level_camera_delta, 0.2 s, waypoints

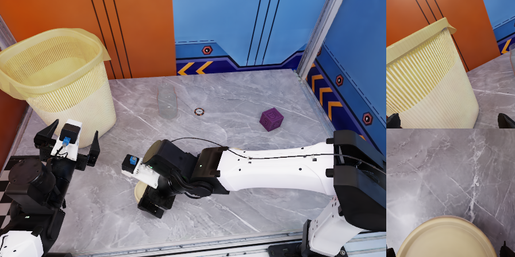R -110 604 280, -61 77 19, 29 -1 96, 93. L -292 491 388, 4 -2 100, 89 45 -3, 92. Camera 714, 1 78 63, 100 -1 0

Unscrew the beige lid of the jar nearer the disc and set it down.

R500500500500500500459 L500500500500500500501
